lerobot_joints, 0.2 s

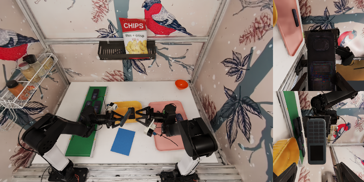R joints 15 96 30 67 -73 -88, 277 -67 188, 4 100 0, 1 -1 100, 70. L joints -24 96 29 67 65 -90, 251 21 184, 1 -100 -1, 0 -1 100, 46. Camera -131 -86 847, 68 4 -74, 4 -100 -1
{"right_j1.pos": 14.8, "right_j2.pos": 95.9, "right_j3.pos": 30.4, "right_j4.pos": 66.5, "right_j5.pos": -72.8, "right_j6.pos": -88.4, "right_grip.pos": 80, "left_j1.pos": -24.1, "left_j2.pos": 95.7, "left_j3.pos": 29.2, "left_j4.pos": 67.4, "left_j5.pos": 65.2, "left_j6.pos": -90.2, "left_grip.pos": 52}

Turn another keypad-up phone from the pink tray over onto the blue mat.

{"right_j1.pos": 10.5, "right_j2.pos": 91.0, "right_j3.pos": 23.3, "right_j4.pos": 67.7, "right_j5.pos": -71.0, "right_j6.pos": -80.3, "right_grip.pos": 74, "left_j1.pos": -22.3, "left_j2.pos": 89.8, "left_j3.pos": 30.4, "left_j4.pos": 49.3, "left_j5.pos": 67.9, "left_j6.pos": -77.9, "left_grip.pos": 40}
